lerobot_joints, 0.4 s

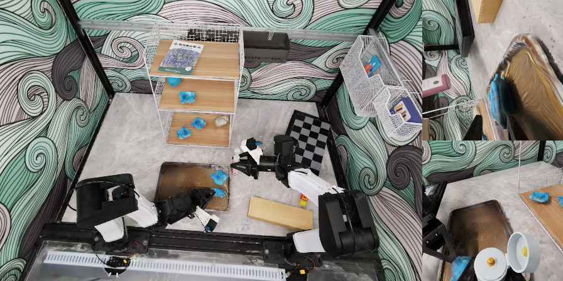R joints 12 82 37 6 -63 -26, 274 -88 158, 15 95 -29, 97 -20 -16, 28. L joints -66 97 14 59 -15 84, 181 -7 55, 58 -71 -39, -24 31 -92, 26. Camera -132 -21 894, 56 3 -83, 6 -100 1
{"right_j1.pos": 12.3, "right_j2.pos": 82.4, "right_j3.pos": 36.5, "right_j4.pos": 6.4, "right_j5.pos": -62.8, "right_j6.pos": -26.1, "right_grip.pos": 30, "left_j1.pos": -66.2, "left_j2.pos": 97.5, "left_j3.pos": 13.9, "left_j4.pos": 59.0, "left_j5.pos": -14.9, "left_j6.pos": 83.9, "left_grip.pos": 28}

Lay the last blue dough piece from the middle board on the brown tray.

{"right_j1.pos": 12.3, "right_j2.pos": 82.4, "right_j3.pos": 36.5, "right_j4.pos": 6.4, "right_j5.pos": -62.8, "right_j6.pos": -26.1, "right_grip.pos": 0, "left_j1.pos": -67.5, "left_j2.pos": 74.6, "left_j3.pos": 15.0, "left_j4.pos": 23.7, "left_j5.pos": -15.4, "left_j6.pos": 73.8, "left_grip.pos": 28}
